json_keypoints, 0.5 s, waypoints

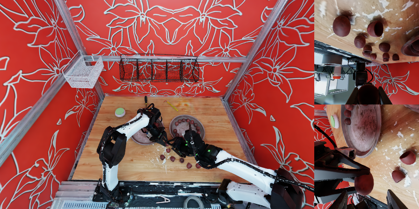R 225 -23 144, 41 68 -61, -30 -54 -79, 51. L 245 8 127, -38 -62 -68, 85 -52 0, 28. Camera -92 60 861, 66 0 -75, 1 -100 1
{"right": {"points": [176.4, -104.5, 217.5, 235.7, -4.3, 171.7, 214.2, -42.3, 115.7]}, "left": {"points": [291.6, 83.3, 208.8, 266.2, -4.2, 127.2, 224.8, 21.1, 127.3]}}

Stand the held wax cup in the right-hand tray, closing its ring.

{"right": {"points": [191.0, -83.9, 212.1, 245.9, 13.1, 158.0, 226.4, -21.7, 110.9]}, "left": {"points": [291.5, 83.3, 209.6, 264.0, -2.9, 127.9, 227.0, 19.7, 128.0]}}
